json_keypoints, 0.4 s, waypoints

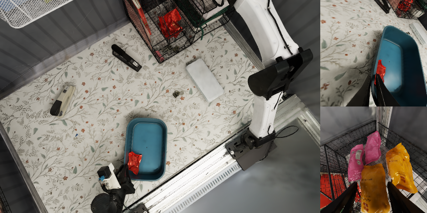R 595 -439 253, 68 -37 -63, -55 -83 -11, 61. L 196 184 69, 58 -47 -66, -35 -88 32, 9. Camera 231 -6 774, 13 -9 -99, -55 -84 0
{"right": {"points": [512.9, -394.8, 328.4, 617.1, -405.8, 257.2, 572.6, -473.0, 248.6]}, "left": {"points": [126.3, 240.2, 148.0, 191.2, 170.9, 73.1, 201.4, 196.5, 63.9]}}

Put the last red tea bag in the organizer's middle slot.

{"right": {"points": [467.5, -388.2, 366.6, 571.0, -398.1, 293.9, 525.9, -466.4, 285.6]}, "left": {"points": [126.3, 240.3, 148.0, 192.2, 173.2, 72.4, 201.1, 195.5, 64.5]}}
